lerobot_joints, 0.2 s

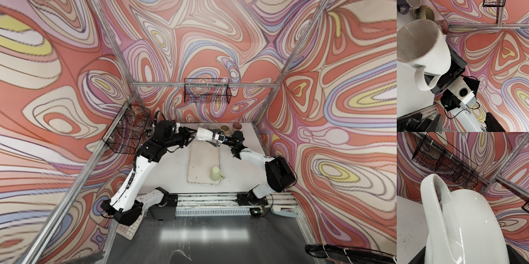R joints 26 90 51 47 -49 -30, 334 -4 310, 26 96 9, 78 -26 57, 73. L joints -27 64 84 -42 26 -79, 261 89 418, 54 -76 -36, 21 -29 93, 46. Camera -121 71 903, 63 -1 -77, -1 -100 1
{"right_j1.pos": 25.9, "right_j2.pos": 90.2, "right_j3.pos": 50.8, "right_j4.pos": 47.0, "right_j5.pos": -49.1, "right_j6.pos": -29.6, "right_grip.pos": 79, "left_j1.pos": -27.0, "left_j2.pos": 64.4, "left_j3.pos": 84.0, "left_j4.pos": -42.0, "left_j5.pos": 25.5, "left_j6.pos": -79.4, "left_grip.pos": 50}

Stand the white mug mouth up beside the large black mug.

{"right_j1.pos": 26.5, "right_j2.pos": 90.8, "right_j3.pos": 54.2, "right_j4.pos": 53.7, "right_j5.pos": -49.0, "right_j6.pos": -28.2, "right_grip.pos": 34, "left_j1.pos": -26.9, "left_j2.pos": 64.3, "left_j3.pos": 83.8, "left_j4.pos": -42.1, "left_j5.pos": 25.7, "left_j6.pos": -79.3, "left_grip.pos": 50}
